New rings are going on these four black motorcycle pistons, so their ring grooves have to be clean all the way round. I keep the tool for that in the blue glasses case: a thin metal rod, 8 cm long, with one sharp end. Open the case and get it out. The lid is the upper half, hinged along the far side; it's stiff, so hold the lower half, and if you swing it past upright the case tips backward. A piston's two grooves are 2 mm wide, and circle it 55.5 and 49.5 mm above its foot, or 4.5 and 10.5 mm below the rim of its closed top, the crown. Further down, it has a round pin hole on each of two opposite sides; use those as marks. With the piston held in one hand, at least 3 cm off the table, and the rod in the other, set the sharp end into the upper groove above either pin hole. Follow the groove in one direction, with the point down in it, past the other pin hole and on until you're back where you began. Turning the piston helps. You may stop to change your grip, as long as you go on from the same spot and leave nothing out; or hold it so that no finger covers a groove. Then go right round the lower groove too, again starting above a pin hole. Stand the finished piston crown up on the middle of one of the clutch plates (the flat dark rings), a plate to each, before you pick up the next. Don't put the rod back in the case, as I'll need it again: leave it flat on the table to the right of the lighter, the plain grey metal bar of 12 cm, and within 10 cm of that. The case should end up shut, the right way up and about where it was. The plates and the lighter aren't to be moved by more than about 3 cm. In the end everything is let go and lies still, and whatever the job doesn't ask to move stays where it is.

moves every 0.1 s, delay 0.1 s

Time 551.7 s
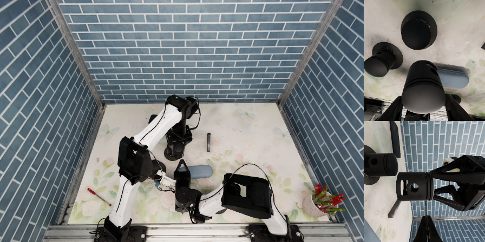C550 R499687349500500600498400500002 L494685365496600494592506538056

R498499498 L507500509505446498490
R498499498 L508500510506447498490
R499499498 L508500511506447498490
R498499498 L508500511506447498490
R498499498 L508500511506454498490
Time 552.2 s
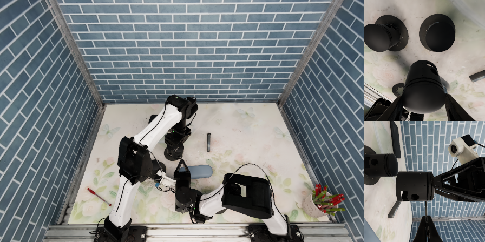C550 R499687349499500600498400500002 L494685365495600493553508585056

R498500498 L509500512506461497490
R499500499 L509500512506474497490
R499500499 L509500512506484496490
L510500513506491496490
L510500513506495496490
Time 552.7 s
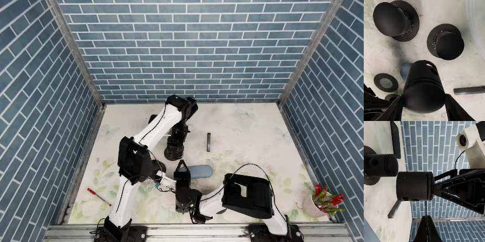C550 R499687349499500600497400500002 L494685365495600493525508597056

L510500513506496496490
L510500513506497496490
L509500511506498496490
L508500511505499496490
L507500509505500497490
